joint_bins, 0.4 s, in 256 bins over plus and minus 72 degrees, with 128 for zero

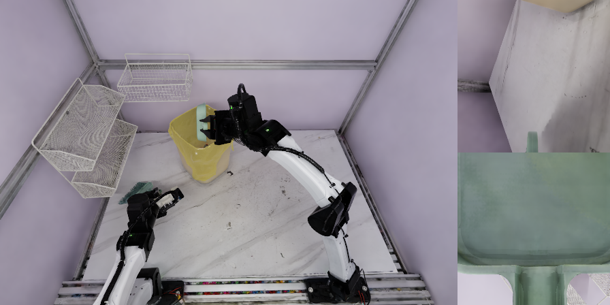R joints 42 122 136 -39 -12 115, 419 133 367, 52 75 -40, -61 1 -79, 24. L joints 2 46 18 3 0 69, 302 315 142, 90 3 -43, -39 -38 -84, 8. Camera -128 71 893, 63 -2 -77, -2 -100 1

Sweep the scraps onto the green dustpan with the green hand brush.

128 128 128 127 129 108 0 128 128 128 128 128 128 0
